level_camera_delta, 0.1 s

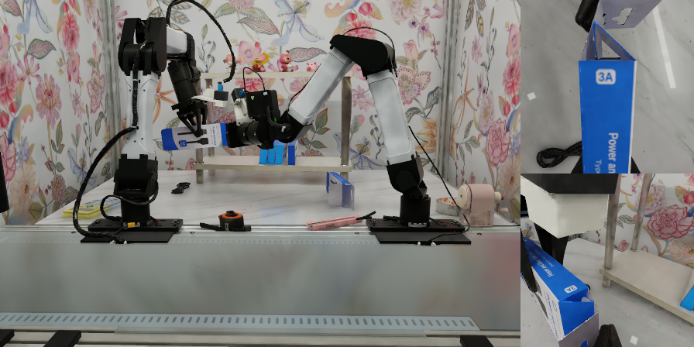R -76 145 1355, -47 10 88, 87 -7 48, 0. L -169 146 1382, 29 95 -12, -32 -2 -95, 21. Camera 333, 0 19 98, 100 1 0

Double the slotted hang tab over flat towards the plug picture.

R503499499500501499500 L501500502501500499499
